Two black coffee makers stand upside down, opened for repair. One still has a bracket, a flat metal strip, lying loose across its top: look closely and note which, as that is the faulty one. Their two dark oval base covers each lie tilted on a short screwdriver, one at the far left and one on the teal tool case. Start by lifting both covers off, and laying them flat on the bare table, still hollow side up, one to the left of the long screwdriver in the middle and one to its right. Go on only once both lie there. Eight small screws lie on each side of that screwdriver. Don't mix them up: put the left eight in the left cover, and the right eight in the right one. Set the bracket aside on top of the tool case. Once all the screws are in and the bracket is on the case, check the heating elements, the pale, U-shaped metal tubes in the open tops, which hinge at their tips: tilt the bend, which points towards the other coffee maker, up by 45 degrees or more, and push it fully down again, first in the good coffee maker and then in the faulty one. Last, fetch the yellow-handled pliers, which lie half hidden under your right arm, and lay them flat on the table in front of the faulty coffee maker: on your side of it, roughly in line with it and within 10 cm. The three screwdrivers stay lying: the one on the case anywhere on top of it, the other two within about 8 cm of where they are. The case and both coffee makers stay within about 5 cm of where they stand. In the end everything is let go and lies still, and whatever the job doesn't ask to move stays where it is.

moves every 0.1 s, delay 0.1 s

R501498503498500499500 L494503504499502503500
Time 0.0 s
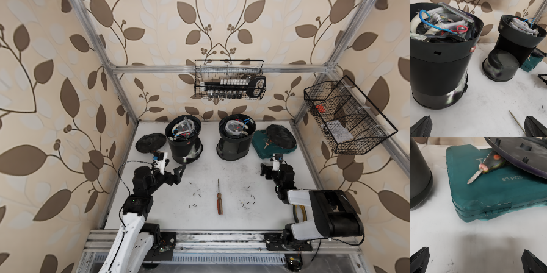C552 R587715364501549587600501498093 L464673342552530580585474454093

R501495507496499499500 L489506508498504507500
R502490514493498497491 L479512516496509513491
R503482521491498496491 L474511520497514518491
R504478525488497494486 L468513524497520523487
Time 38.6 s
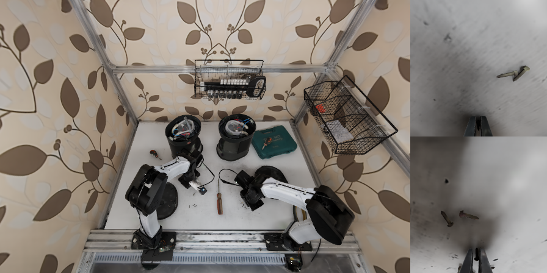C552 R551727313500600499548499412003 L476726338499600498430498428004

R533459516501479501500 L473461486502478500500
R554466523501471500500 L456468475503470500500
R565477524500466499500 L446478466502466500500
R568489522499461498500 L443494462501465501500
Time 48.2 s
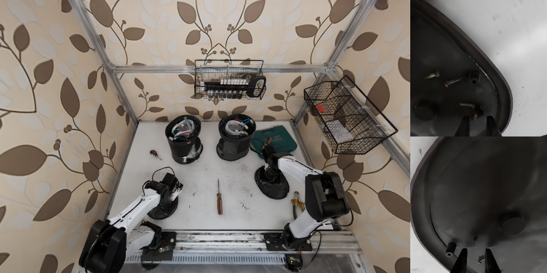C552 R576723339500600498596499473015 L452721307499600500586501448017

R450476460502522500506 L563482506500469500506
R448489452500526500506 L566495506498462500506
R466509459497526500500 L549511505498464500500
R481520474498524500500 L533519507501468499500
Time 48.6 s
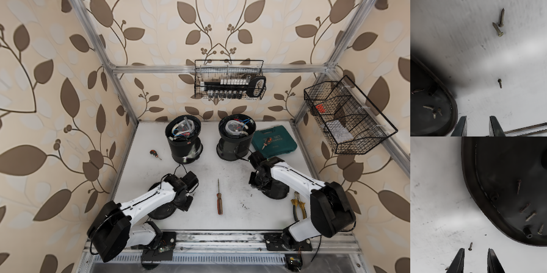C552 R559719326500600499592500460021 L473719307498600498595501468022

R493518491500518500500 L516519507502477498500
R496515501502512501500 L509516505502486498500
R495508504503506501500 L504510503502493499500
R496504503502503501500 L503505502501496499500
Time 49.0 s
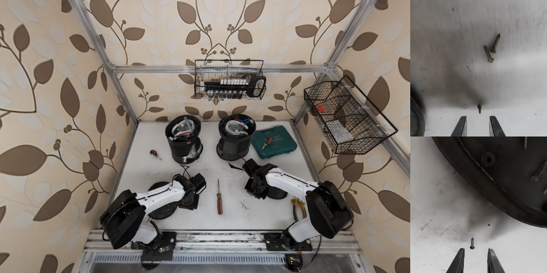C552 R558725323500600498584499447021 L476724309499600499599501486022

R497500502 L502501501
R498499501
hold
hold
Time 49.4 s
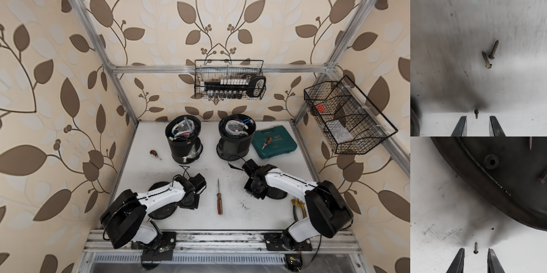C552 R558725324499600499584501445021 L477724309500600500599500487022

hold
hold
hold
hold
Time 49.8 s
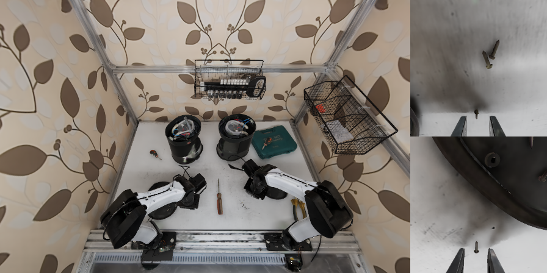C552 R557725324499600499584501446021 L477725309500600500599500488022

hold
R500503498 L498504499500502501500
R499506496500499499500 L497508499500503501500
R499508497 L497509500
R500509498 L499508502
R501508500 L502504504
R501506500 L502503504
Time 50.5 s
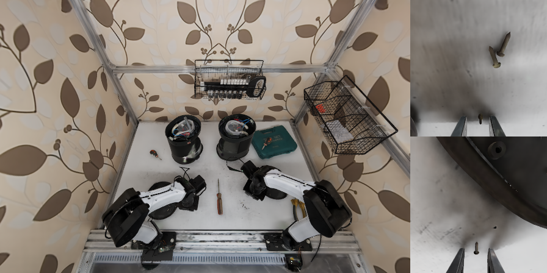C552 R557727323499600499584500446021 L476727308498600498599501487022

R501504500501500500495 L502502504502502499495
R502502500501500500495 L502501504502502499495
R502502500501500499492 L501501504502502499492
R502501500501500499492 L500501503501502499492
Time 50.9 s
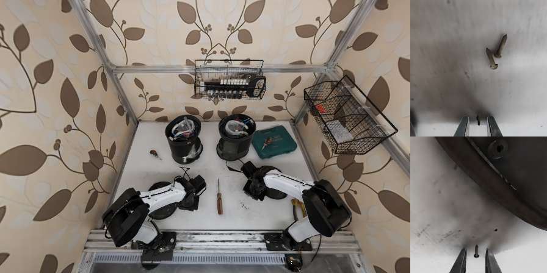C552 R557728323499600499584500446015 L476727308499600498599500486016

R501501501501500500494 L499501503501501500493
R501501501501500500495 L499501502501501501495
R501501501501500500495 L499501502501500500495
R501501501501500500495 L498501501501500501495
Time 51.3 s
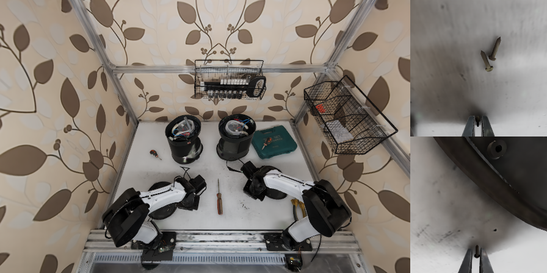C552 R557728323499600499584500446004 L477727309500600499599500485004

L498501501
L498501500
R502501499 L498501501
R502501499500500499506 L498501501500500501506
R502501499
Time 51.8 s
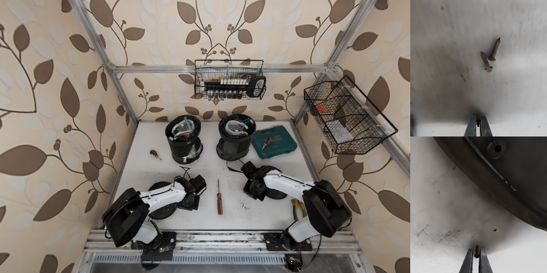C552 R557728323499600500584500446004 L477727309500600499599500485003

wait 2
R502487500500497499500 L498486501
R502474500500494499500 L497472501500501500500
R523466510500480500500 L472465509500507500500
R542459522501467501500 L452460519501511498500
R562469531501456501500 L430470523500516498500
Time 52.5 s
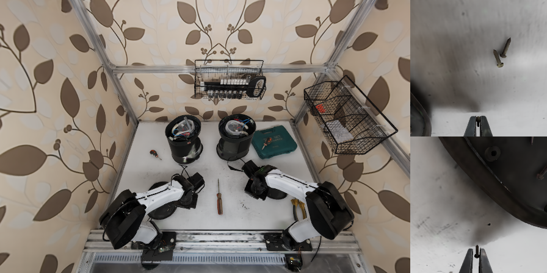C552 R565721327500600500591500459004 L466720314499600501599501484003

R570481531500448500500 L422482521499522500500
R551500521499449500500 L443502513498524500500
R530514515499453501500 L466517506498525499500
R508517510500465501500 L491519501499522497500
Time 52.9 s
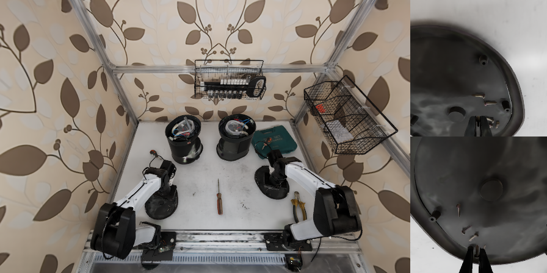C552 R583722332502600498600498496004 L445723317496600497596503471003

R500516508501478502500 L501515505501514496500
R498507508502488502514 L506504510504508495514
R498501509503493502512 L507498511505504496513
R498498508502496502508 L507496508504502496509
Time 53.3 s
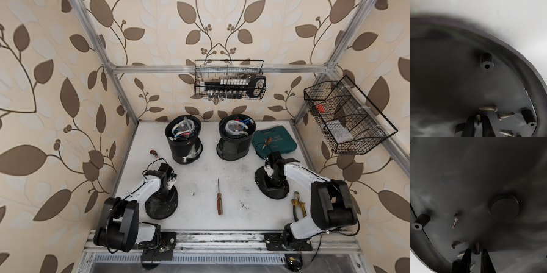C552 R583726333502600498600498509016 L445726318496600498593502462016

R498498505502497502500 L506496505502501496500
R498498504 L506495504502500496500
R498497504 L506495503501500496500
R496484502501494502500 L507483504501502497500
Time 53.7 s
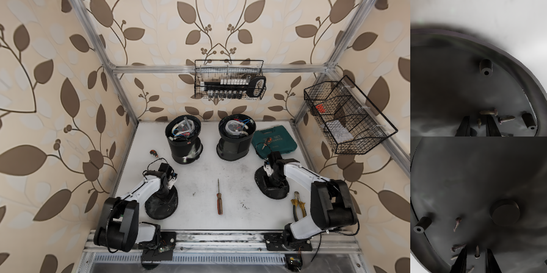C552 R583726333502600499599498512016 L445726318497600498592502462016

R494470500500490502500 L508471504501503497500
R474466486501481502500 L528466509502507497500
R454466471501474502500 L548468510501509497500
R437478454500469501500 L565480510499510498505
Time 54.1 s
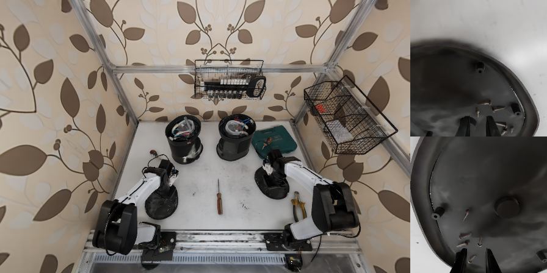C552 R577719332501600502596498527016 L452718322498600502589503454016

R435491445497469500500 L569492510497507499505
R438501442496472499505 L569501511497505500500
R440503445497474500505 L569503512498504499500
R456511461499482501500 L552511511499502498500
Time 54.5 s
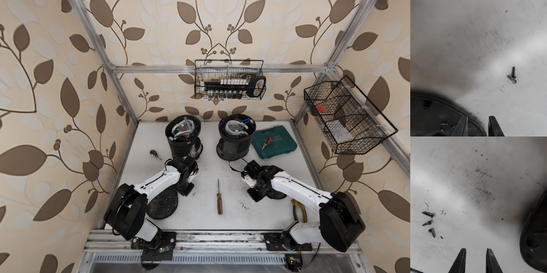C552 R554718314501600501577498564021 L474718326497600500581502441020

R472521475499489501500 L535519509500500498500
R488524490499497501500 L516520504
R492520497 L509517503
R492509501 L506510501
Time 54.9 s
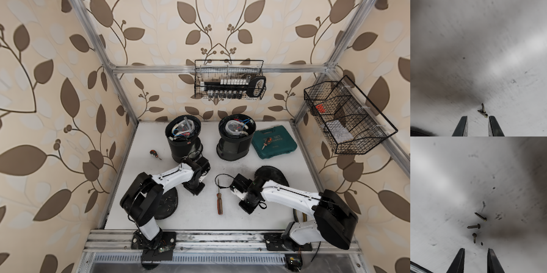C552 R548725307502600499569499572021 L482723328498600500580501440020

R492503501501501503500 L505506499
R494501500 L504504499
R497501498 L503503498
R498501497 L502503497
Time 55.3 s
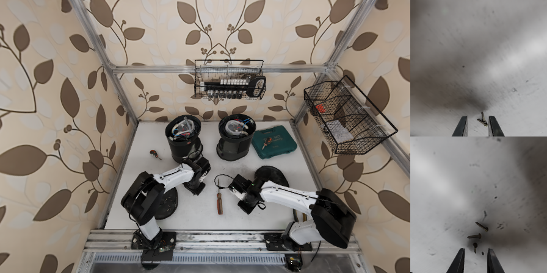C552 R547725308500600500569499572021 L482724329499600501580501440020

R498501497 L502503496
R498501497 L502503497
R499501498 L501502498
hold
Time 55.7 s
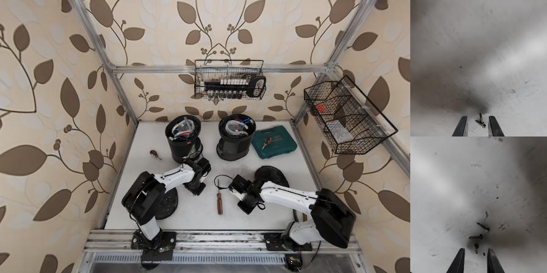C552 R547725308500600500570499572021 L483725328499600500581501441020

hold
hold
hold
R501503500500498500500 L500503498500503500500
R502507501500496500500 L499507497500506500500
